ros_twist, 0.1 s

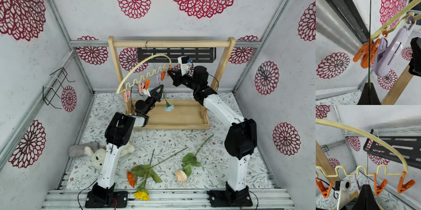R 542 -14 374, 66 75 -3, 73 -65 -21, 0. L 554 27 253, 67 -60 44, -71 -35 61, 1. Camera -122 59 891, 64 -1 -77, -1 -100 0

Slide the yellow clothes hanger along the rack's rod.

right_twist: {linear: {x: 0.005, y: 0.004, z: 0.003}, angular: {x: 0.02, y: -0.03, z: -0.02}}
right_gripper: {position: 0.000}
left_twist: {linear: {x: 0.000, y: 0.000, z: 0.000}, angular: {x: 0.00, y: 0.00, z: 0.00}}
left_gripper: {position: 0.000}
